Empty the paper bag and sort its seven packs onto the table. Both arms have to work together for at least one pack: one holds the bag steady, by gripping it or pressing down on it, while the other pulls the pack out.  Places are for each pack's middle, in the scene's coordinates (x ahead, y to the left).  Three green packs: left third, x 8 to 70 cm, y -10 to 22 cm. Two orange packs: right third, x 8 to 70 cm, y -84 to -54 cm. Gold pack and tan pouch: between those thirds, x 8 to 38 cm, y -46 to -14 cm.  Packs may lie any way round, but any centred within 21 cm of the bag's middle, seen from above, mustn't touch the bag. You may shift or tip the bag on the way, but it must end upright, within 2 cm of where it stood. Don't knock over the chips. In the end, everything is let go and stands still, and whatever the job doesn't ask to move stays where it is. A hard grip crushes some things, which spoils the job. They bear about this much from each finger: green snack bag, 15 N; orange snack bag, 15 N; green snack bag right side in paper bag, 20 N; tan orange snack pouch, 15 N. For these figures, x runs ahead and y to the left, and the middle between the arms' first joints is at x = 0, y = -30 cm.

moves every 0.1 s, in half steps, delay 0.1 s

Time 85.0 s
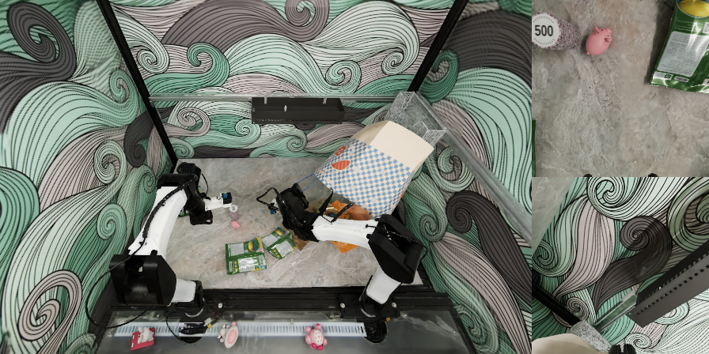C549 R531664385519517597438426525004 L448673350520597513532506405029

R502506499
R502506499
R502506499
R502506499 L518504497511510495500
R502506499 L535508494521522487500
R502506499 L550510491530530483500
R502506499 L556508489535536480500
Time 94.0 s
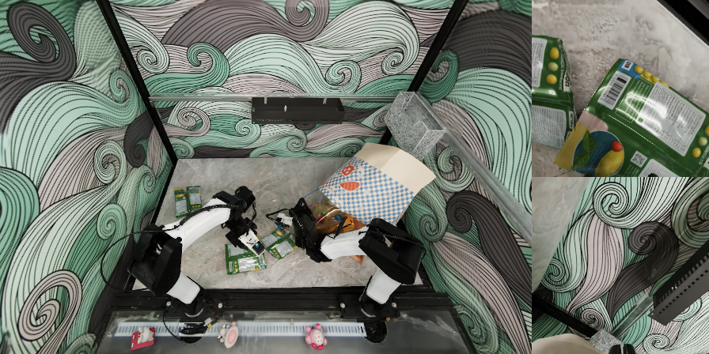C549 R537678376510511599446417515004 L485695333530594482428510432029

R496498501 L472532488491496514500
L476526495494496512500
L479522495494496509500
L479520495494496509500
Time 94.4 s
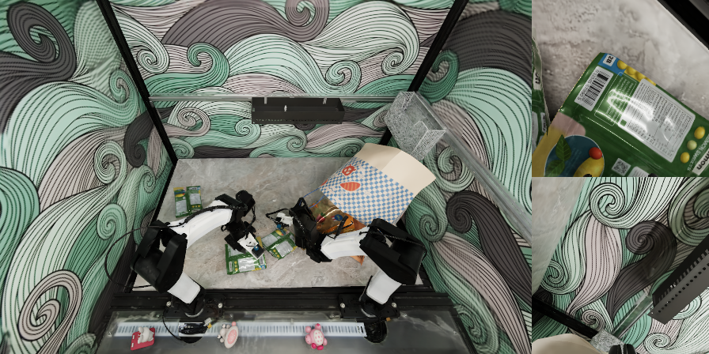C549 R537677376509511599448416514004 L483699332525595480428505431029

L480520493493496510500
L480520493493496510500
L481516491494498509500
L481510491493498508500
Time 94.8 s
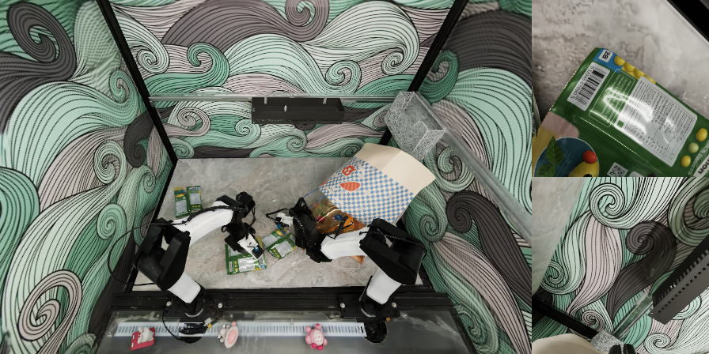C549 R537677376509511599448416514004 L482702332524595480429503430029

L482504493495498506500
L484502492495498506500
L484502492495498506500
L484502492495498506500
L486502491495500506500
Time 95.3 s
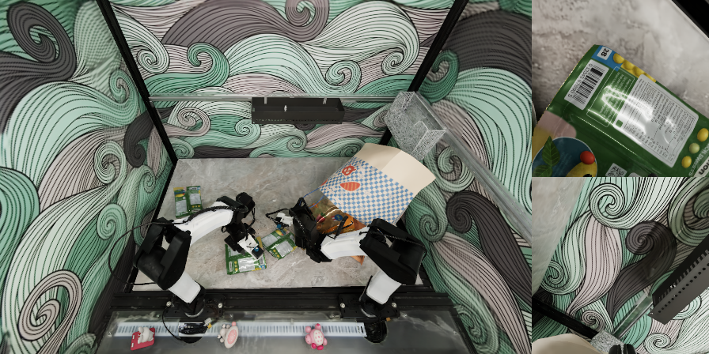C549 R537677376509511599448416514004 L482703332523595480429502430029

L487502489495500506500
L490502490495500504500
L495500494
L498500497
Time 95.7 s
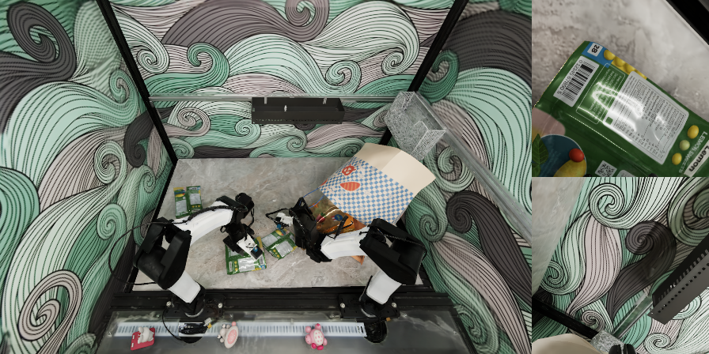C549 R536677376509511599448416514004 L480703332521595478430499429029

hold
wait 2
L501506502
L501512502
L501514502
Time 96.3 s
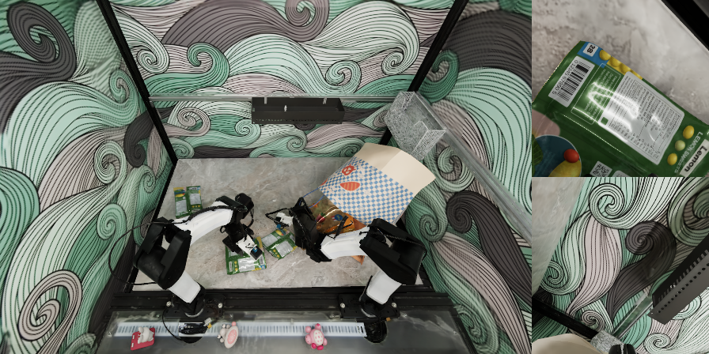C549 R536677376509511599448416514004 L480703331521595477430498429029

L504516505
L506516508
L506516508
L506516508
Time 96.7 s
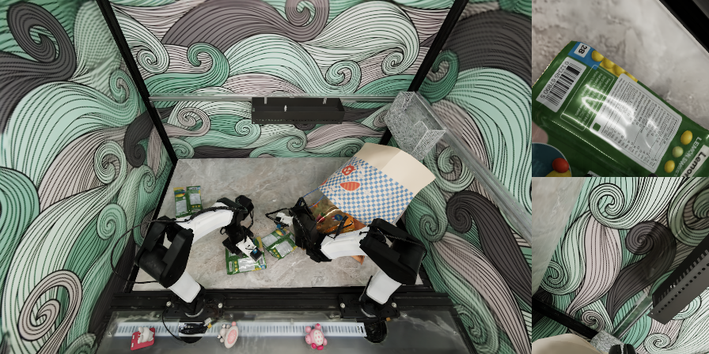C549 R536677376509511599448416514004 L479706330520595476430497429029

L506516508
L506516508
L506516508
L507518510
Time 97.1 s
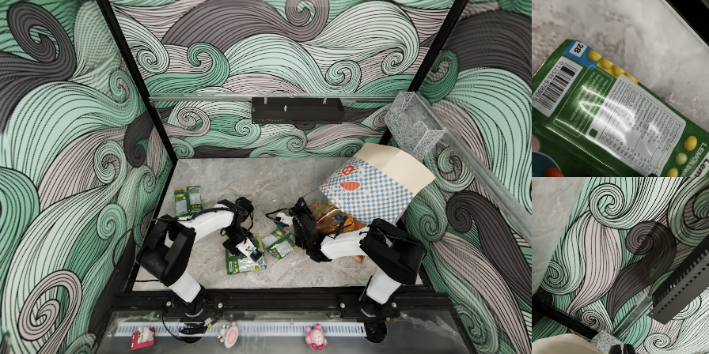C549 R536677376509511599448416514004 L479708330520595476430497429029

L507516510
L507516510
L506518508
L506518508
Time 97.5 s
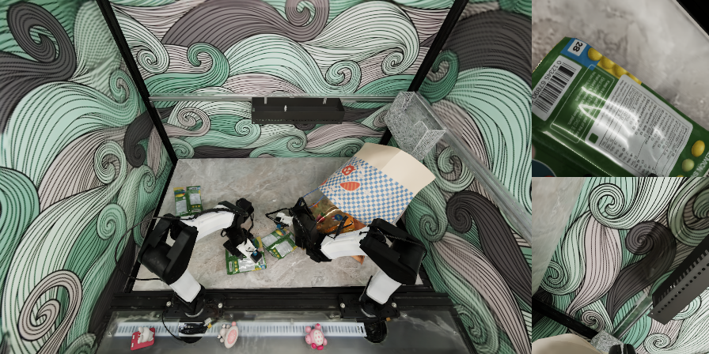C549 R536677376509511599448416514004 L479710330520595476430497429029

L505518506
L505518506
L505516506
L500500500500500500500
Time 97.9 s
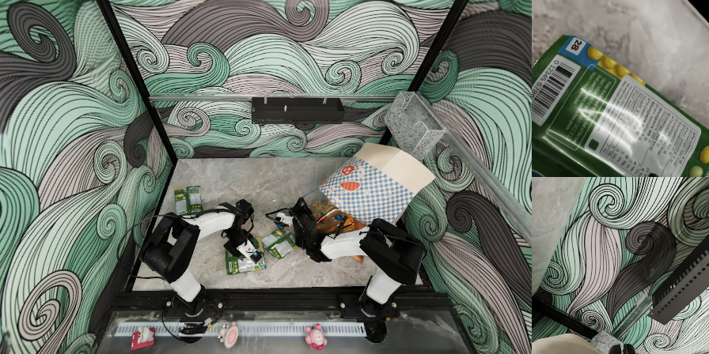C549 R536677376508511599448416514004 L480712330520595477430498429029

L500500500
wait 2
L482500503502496499500
L465502506503490498500
L449504505505486496500
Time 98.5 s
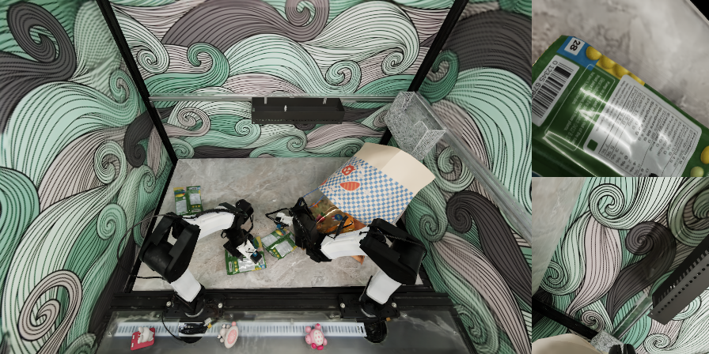C549 R536677376508511599448416514004 L478713331521595477431498428029

L444504504506488498500
L445506506509490499500
L445506510509490499500
L444506511509490499500
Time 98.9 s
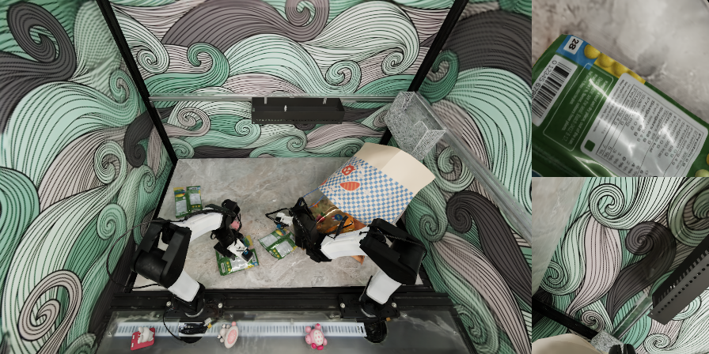C549 R536677376508511599448416514004 L470713331525595480439499421029

L442508512510490500500
L439508515510486500500
L433508517510482503500
L423508524508472504500
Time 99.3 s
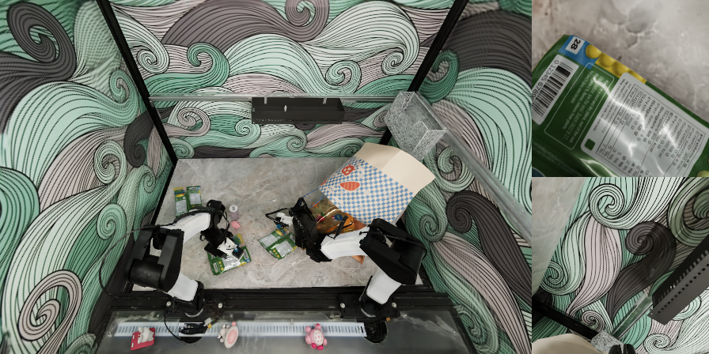C549 R536677376508511599448416514004 L461713333530594484448502415029

L416508527508466507500
L411508530506460508500
L410508533506460508500
L409508534504460509500
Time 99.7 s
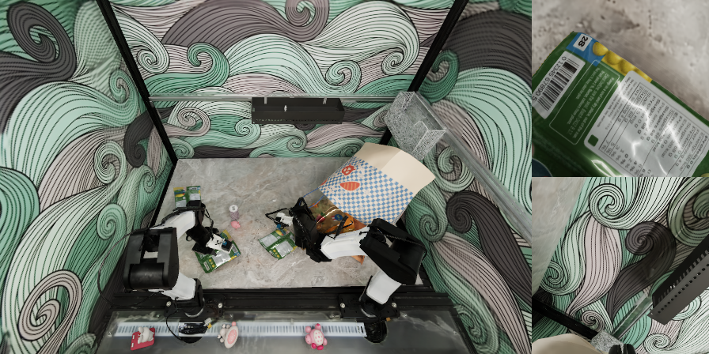C549 R536677376508511599448416514004 L449713336534594492468503405029

L408508540504460509500
L409506544504464512500
L415504542504470512500
L426506537504476512500
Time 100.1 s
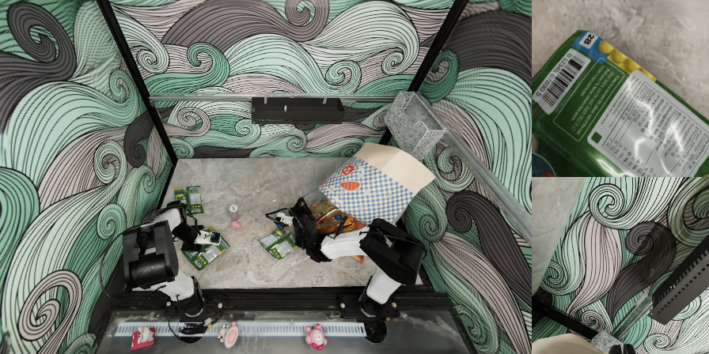C549 R536677376508511599448416514004 L438713340536593499491503400029

L444504528504484512500
L452506525504486512500
L453506524504486512500
L451506528504486512500
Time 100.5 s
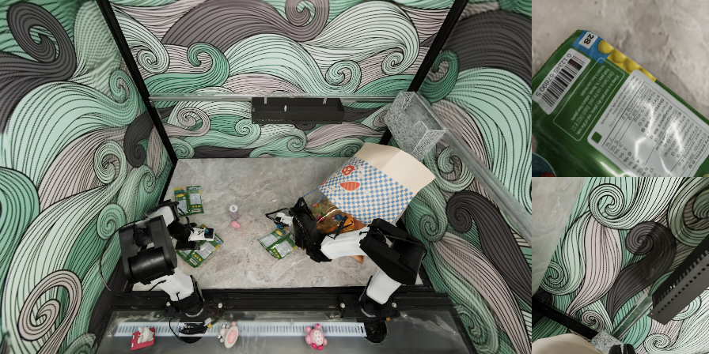C549 R536677376508511599448416514004 L431713342535594502500502400029

L453506527504486512500
L456506525504488512500
L458506523504490512500
L458506523504490512500
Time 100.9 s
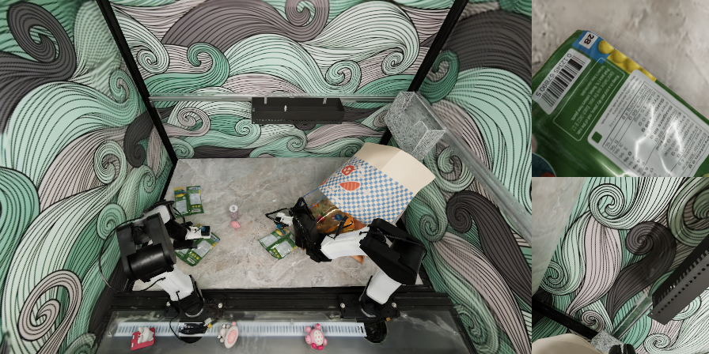C549 R536677376508511599448416514004 L428713343535593503506501400029

L458506523504490512500
L462506523504490512500
L468506521504494512500
L471506518504496512500
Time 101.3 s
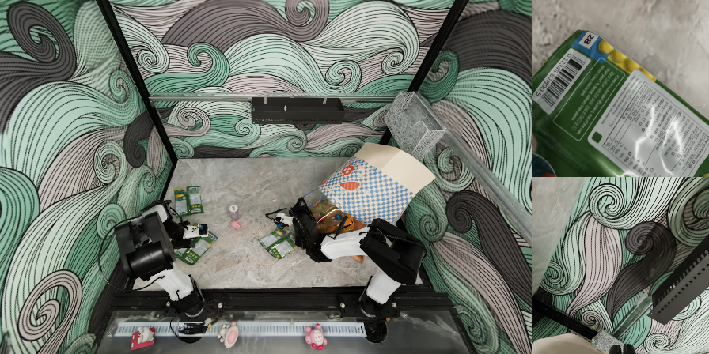C549 R536677376508511599448416514004 L426713344535593505510501400029

L473506520504496512500
L473506520505496514500
L500500500500500500500
L500500500
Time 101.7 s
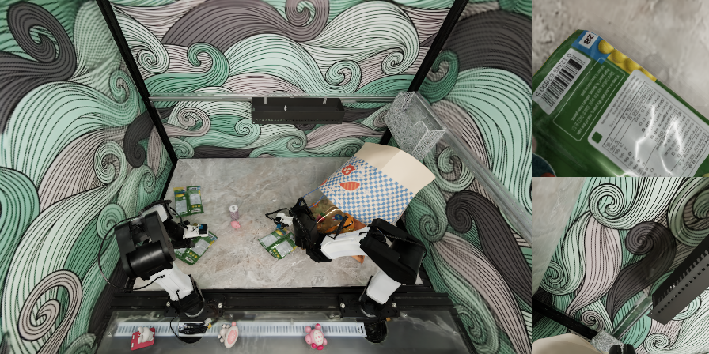C549 R536677376508511599448416514004 L425713344535594504510501401029

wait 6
L504458502
L510414503504504502500
L536382501512510499500
L563362498522518496500
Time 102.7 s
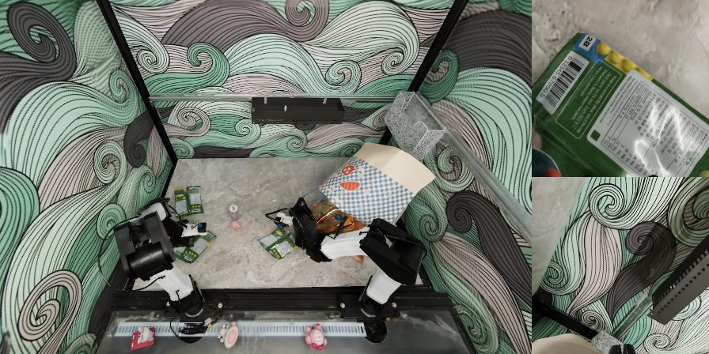C549 R536677376508511599448416514004 L425709345534594505510502401029

L591394486526526491500
L603428479527528486500
L607462481527530483500
L609480480529534482500
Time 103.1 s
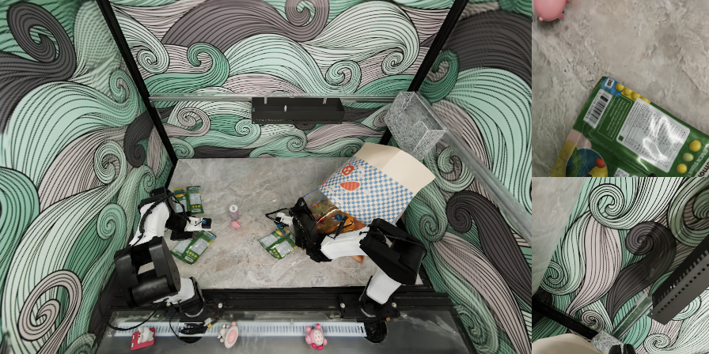C549 R536677376508511599448416514004 L434694345532593515497517401029

L611488489534534482500
L609488497541534482500
L580486504534524485500
L579484507533522484500
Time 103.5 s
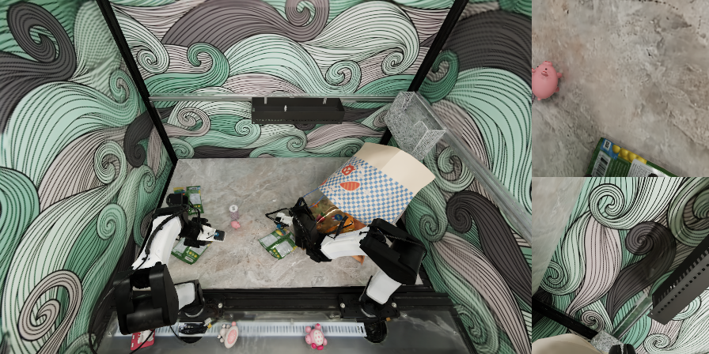C549 R536677376508511599448416514004 L449694341539590519479529407029

L586486509535524484500
L575488505528520484500
L580484504531520482500
L586482509536522481500
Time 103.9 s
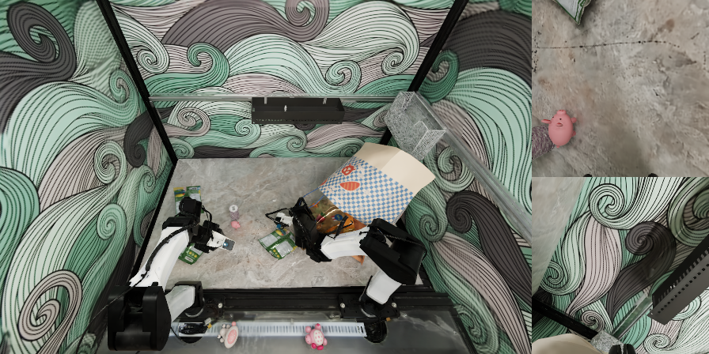C549 R536677376508511599448416514004 L459695340544586525469540414029

L576484506530520483500
L579482507533520484500
L585478512537522483500
L599484507543528484500
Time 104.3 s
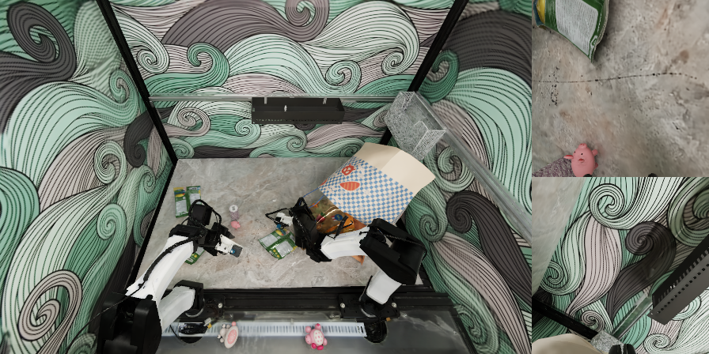C549 R536677376508511599448416514004 L469696339550581529460551424029

L598484512545528484500
L596484524545524484500
L600484529544522483500
L580478528537514483500
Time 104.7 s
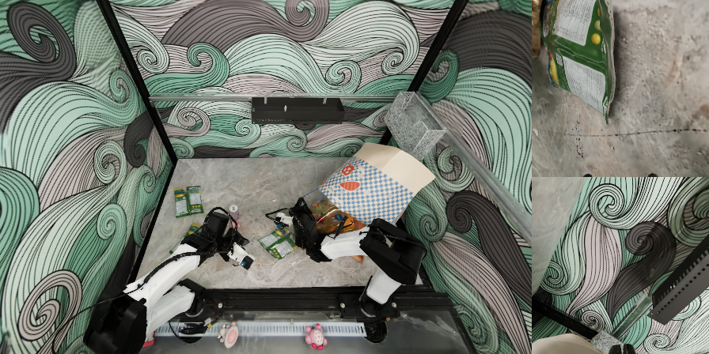C549 R536677376508511599448416514004 L483699337558575530449563441029

L580482531536512481500
L578482532534510482500
L584482530533514481500
L563474528529508482500
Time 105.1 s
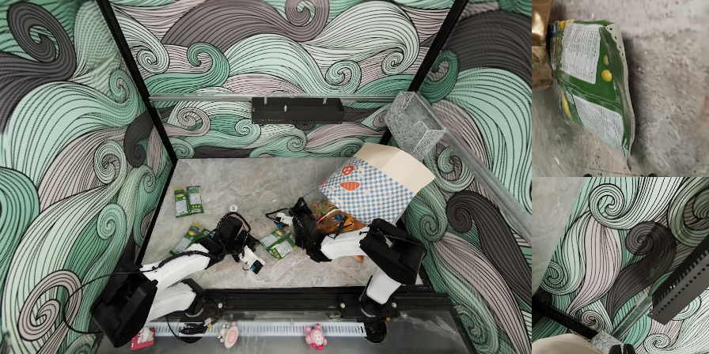C549 R536677376508511599448416514004 L493703338562572532444568453029

L557468528527506480500
L554466523526506481500
L555474517521508482500
L548476515520508483500
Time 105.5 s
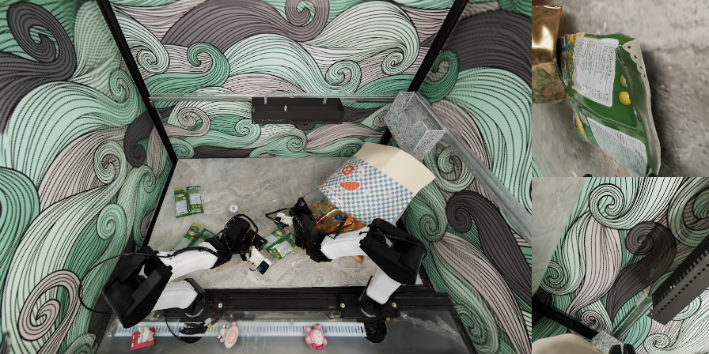C549 R536677376508511599448416514004 L499705340564568534444573460029

L542472514520508483500
L540470511520508483500
L539470509518508484500
L538472507517508485500
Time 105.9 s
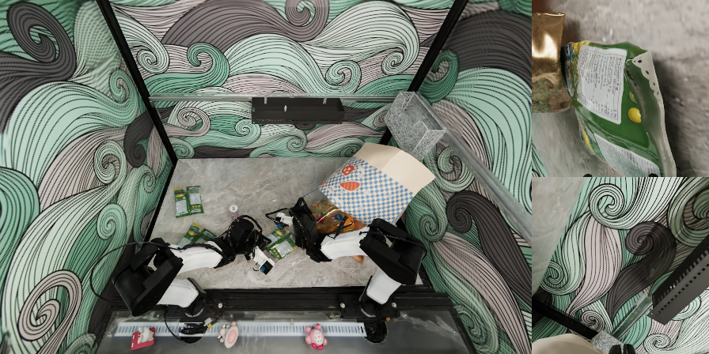C549 R536677376508511599448416514004 L503706341566566535444575464029

L538474507517508485500
L533470508515506487500
L528468507515504487500
L525464507512504486500
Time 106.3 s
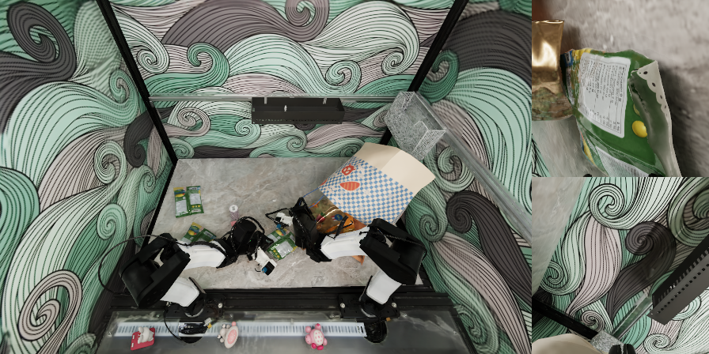C549 R536677376508511599448416514004 L505708342567565535444576467029

L524466505512504486500
L521468505511504487500
L521468505511504487500
L517472503509504489500
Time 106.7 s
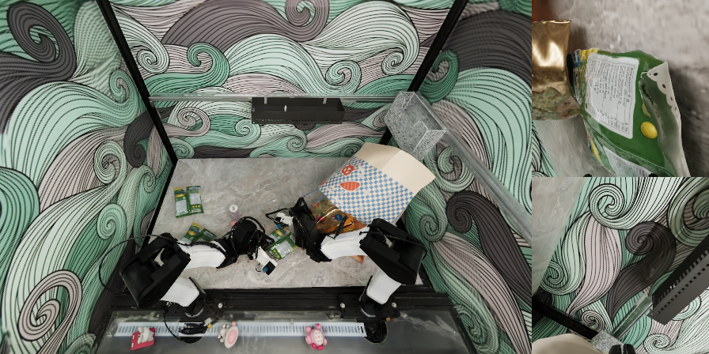C549 R536677376508511599448416514004 L506706342568563536445577469029

L514478502506502491500
L509484499504502495500
L506488498
L502492499
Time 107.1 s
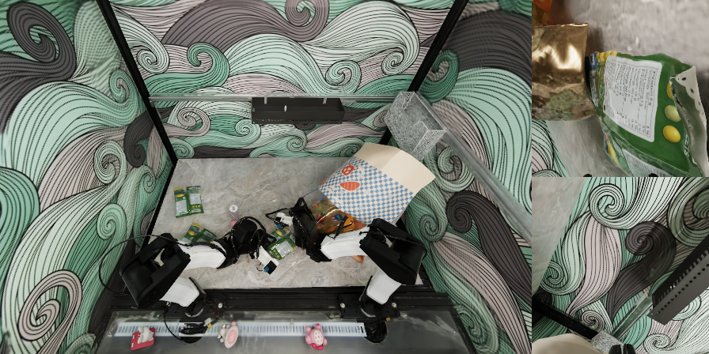C549 R536677376508511599448416514004 L508704343571560537447580472029

L500496500
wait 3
L499506498
L500512500
L500514500
L500520500
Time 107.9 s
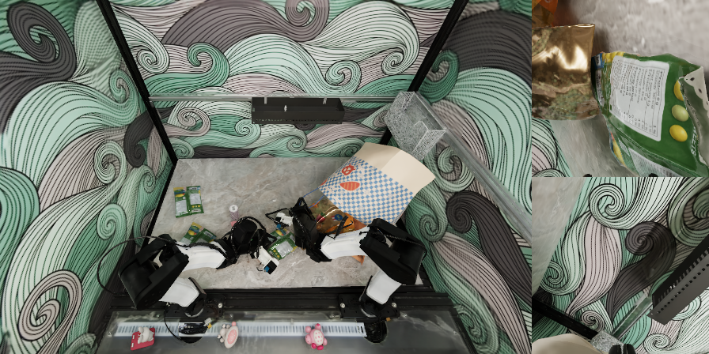C549 R536677376508511599448416514004 L508703343571559538448581473029

L499526498
L498528497
L498528497
L499526498
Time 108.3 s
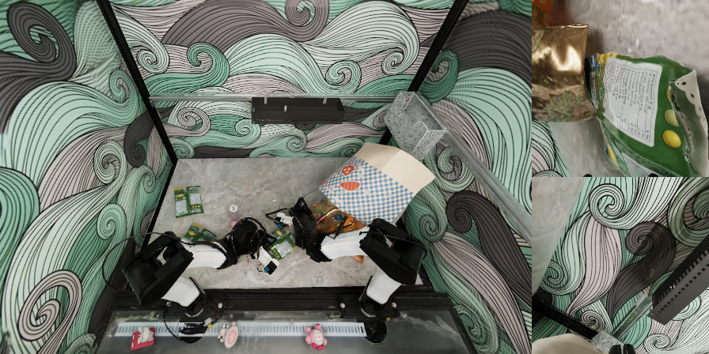C549 R536677376508511599448416514004 L508705343571559538448581473029

L499524498
L500524497
L498528497
L496530495
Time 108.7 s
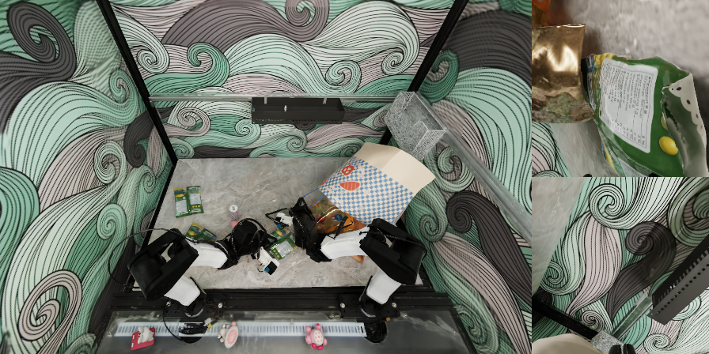C549 R536677376508511599448416514004 L509706343572558538449582474029

L494536492
L493542490494500505500
L490542490494500505500
L489546488493498508500
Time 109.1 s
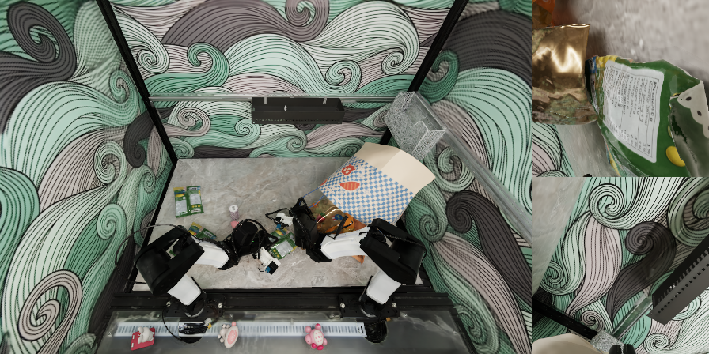C549 R536677376508511599448416514004 L510707344574555539451584476029

L485552486491498509500
L483552487491498511500
L481552487489498513500
L478550484488498514500
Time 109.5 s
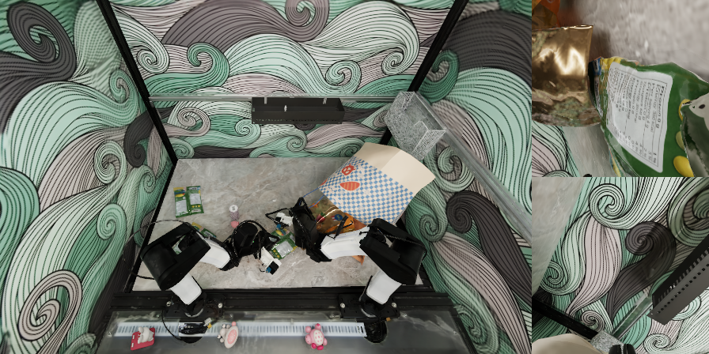C549 R536677376508511599448416514004 L511707345576552540453585478029

L477550482486498515500
L477550482486498515500
L477550482486498515500
L477548482486498515500
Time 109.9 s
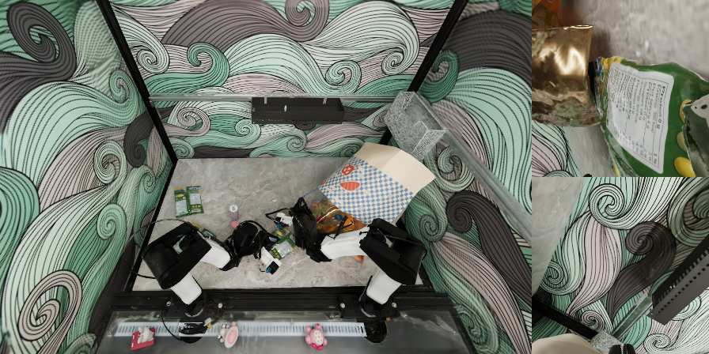C549 R536677376508511599448416514004 L511707345576552540453586478029

L500500500500500500500
hold
L500500500
hold
L484502492493498508500
L469506485489496515500
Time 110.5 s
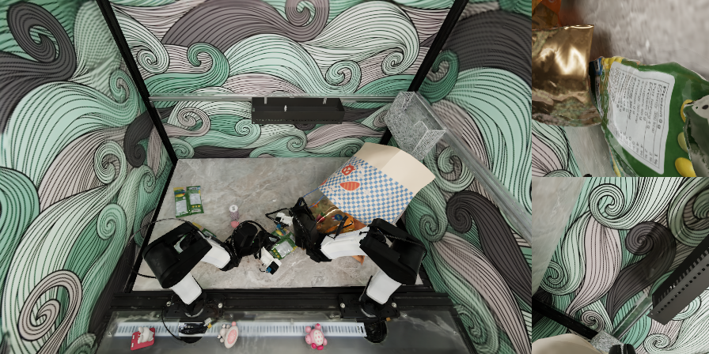C549 R536677376508511599448416514004 L512707345576551540454586478029

L456512480485492521500
L449518478483492525500
L445524478483490527500
L440528479481488529500
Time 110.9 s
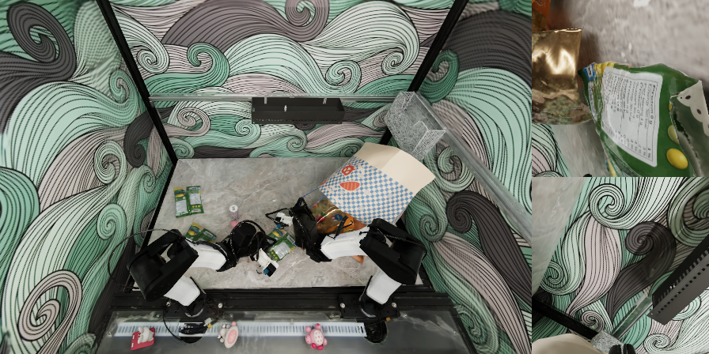C549 R536677376508511599448416514004 L508707342572558538448581473029

L429532477478484534500
L417536474473480542500
L407538471470478547500
L402538470467476549500
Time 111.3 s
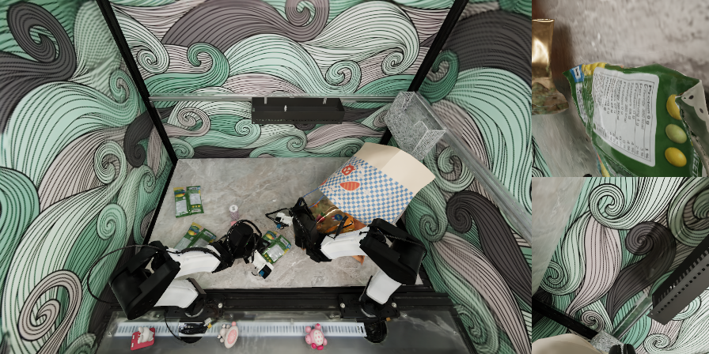C549 R536677376508511599448416514004 L500707339564568537442574465029

L418540476472480540500
L420542475472480540500
L421540473471480538500
L418540473469480540500
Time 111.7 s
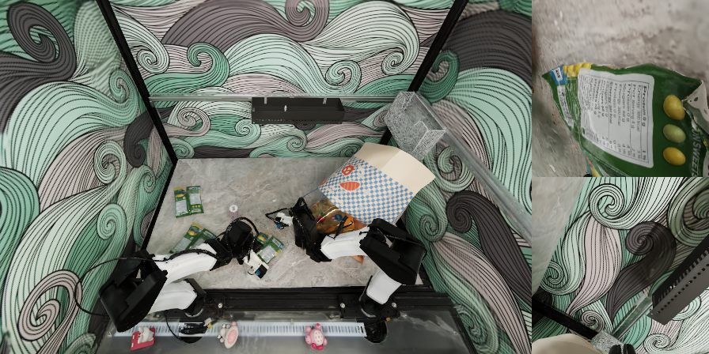C549 R536677376508511599448416514004 L493708338552578535436563456029

L426540473474484536500
L430540472476486535500
L432538471476486532500
L433536472476486532500
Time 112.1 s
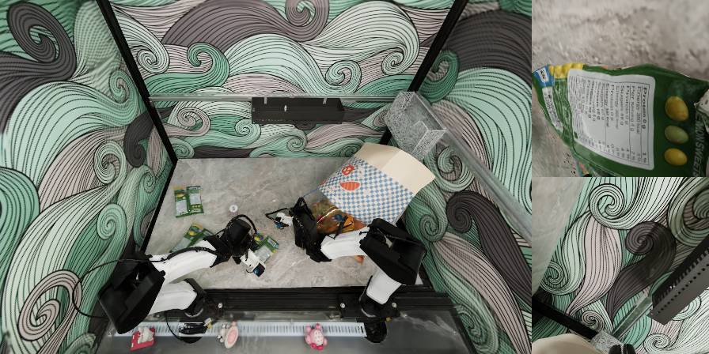C549 R536677376508511599448416514004 L489709337545583533434556449029

L433536472476486532500
L433536470476488532500
L433536470476488532500
L436536470478488531500
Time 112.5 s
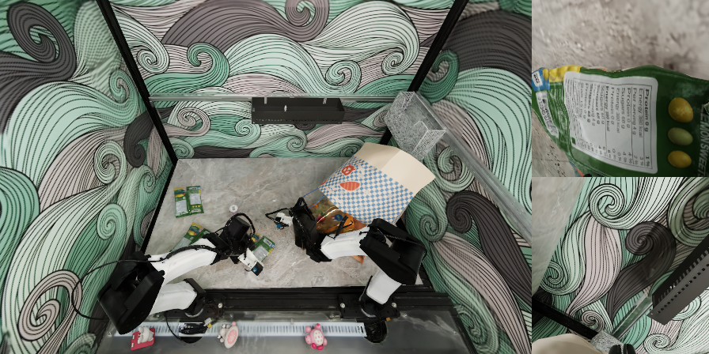C549 R536677376508511599448416514004 L485710337539587530433549444029

L452526475483492525500
L456524477485492521500
L459526478485492521500
L460526479487494519500
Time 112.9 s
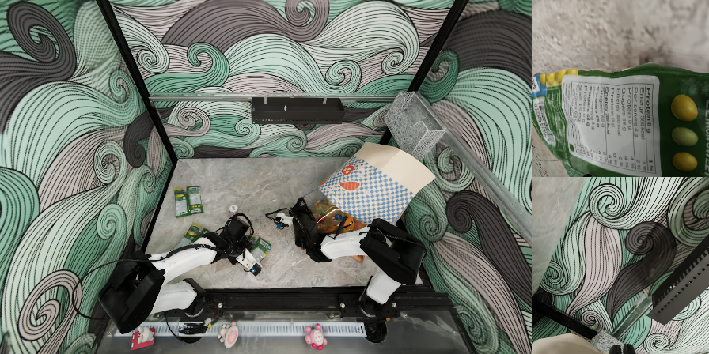C549 R536677376508511599448416514004 L483711336536589528433545442029

L500500500500500500500
hold
L496502498
L496502498
L496502498
L496502498
L496502498
L496502498
L496504498
L496502498
L496502498
L496502498
L496502498
L496502498
L496502498
L496502498
L496502498
L496502498
L496502498
L496502498
L498502497
L498502497
L498502497
L498502497
L498502497
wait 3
L484504495495496506500
L467506489491492511500
L455508486487488517500
L445512483484484519500
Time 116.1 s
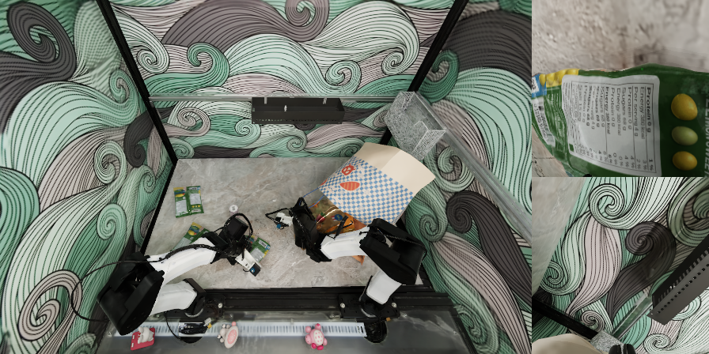C549 R536677376508511599448416514004 L482711336534590527433544440029

L439514480482484523500
L435516478480482524500
L425518475479478525500
L416518472477476527500
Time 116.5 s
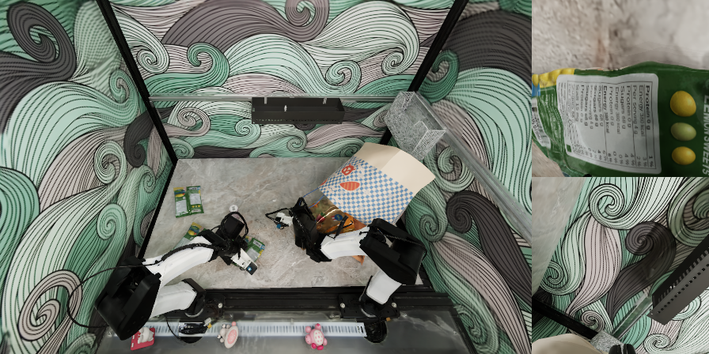C549 R536677376508511599448416514004 L476711335528593525435538434029

L403520472476470528500
L393520472473466527500
L388520475473462527500
L388520475473462524500
